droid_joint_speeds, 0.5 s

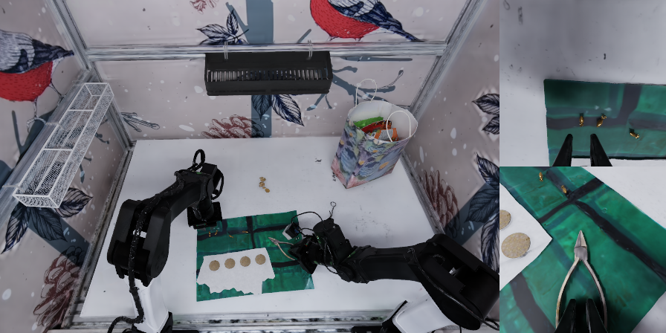R joints 37 88 24 19 -12 -13, 248 -70 19, 42 59 -69, 82 -58 0, 12. L joints -17 108 75 -57 2 -28, 323 200 43, -1 0 -100, 18 -98 0, 18. Camera -123 64 886, 64 0 -77, -2 -100 -1

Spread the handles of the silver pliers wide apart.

[0.00, 0.00, 0.00, 0.00, 0.00, 0.00, 0.59, 0.00, 0.01, -0.03, 0.04, 0.00, 0.00, 0.82]
